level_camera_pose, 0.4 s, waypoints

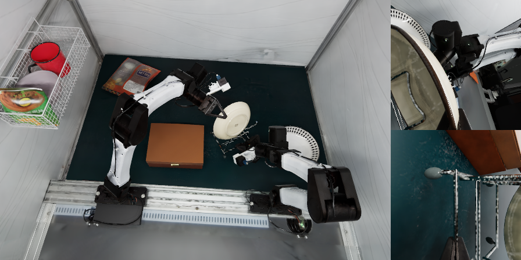R 198 875 379, -69 60 40, -27 -73 63, 3. L 111 697 427, 81 21 -54, -17 -81 -56, 8. Camera 927, 1 89 46, 100 -1 0
R550719345431560540473427563003 L528674357581521446483419444008

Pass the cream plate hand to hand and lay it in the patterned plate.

R550720344431562539474429566000 L528672356582520446480421442000
